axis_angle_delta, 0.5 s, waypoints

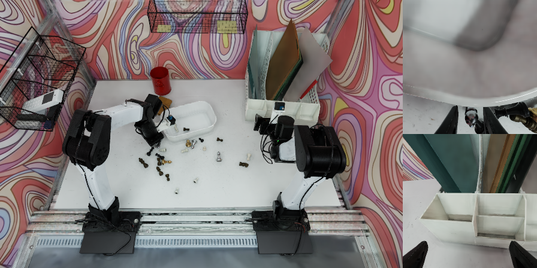R 413 -306 96, 94 6 -32, 2 -99 -11, 90. L 324 178 36, 4 -6 -100, -78 -63 1, 31. Camera -196 -28 879, 56 1 -83, 0 -100 -1

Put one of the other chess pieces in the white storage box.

right position: 0.0 0.0 0.0
left position: 0.0 0.1 0.0; rotation: 0.99 0.02 -0.14 0.2; gripper: 0.5
